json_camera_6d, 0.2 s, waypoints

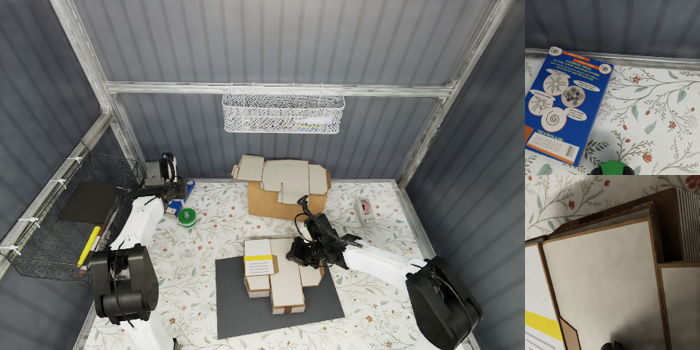R 90 268 873, -56 35 75, 78 52 35, 0. L -299 39 924, -5 -9 100, 100 -6 4, 11. Camera 902, 0 -69 -72
{"right": {"position": [0.090, 0.268, 0.873], "rotation": [0.273, -0.779, 0.564, 0.779, 0.523, 0.346], "gripper": 0.000}, "left": {"position": [-0.299, 0.039, 0.924], "rotation": [-0.059, -0.994, -0.089, 0.997, -0.062, 0.040], "gripper": 0.011}}

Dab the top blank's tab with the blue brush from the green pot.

{"right": {"position": [0.092, 0.274, 0.876], "rotation": [0.279, -0.768, 0.576, 0.789, 0.525, 0.318], "gripper": 0.000}, "left": {"position": [-0.278, 0.037, 0.895], "rotation": [-0.052, -0.991, -0.124, 0.997, -0.058, 0.047], "gripper": 0.000}}
